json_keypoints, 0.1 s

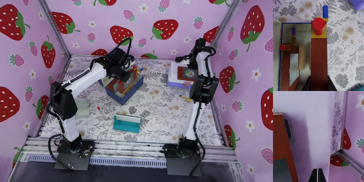R 551 -395 152, 46 -6 -89, 88 -11 46, 3. L 378 34 208, 43 -30 -85, -58 -82 0, 20. Camera -194 -42 911, 56 1 -83, 4 -100 1
{"right": {"points": [496.1, -387.8, 258.7, 540.7, -394.0, 146.8, 561.1, -396.6, 157.5]}, "left": {"points": [326.8, 70.2, 310.3, 366.9, 17.4, 208.3, 390.0, 49.9, 208.4]}}

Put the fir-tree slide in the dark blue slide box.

{"right": {"points": [496.2, -387.8, 258.7, 540.7, -394.0, 146.7, 561.4, -396.6, 157.6]}, "left": {"points": [329.3, 70.5, 298.1, 374.8, 26.2, 195.8, 386.2, 42.6, 195.7]}}
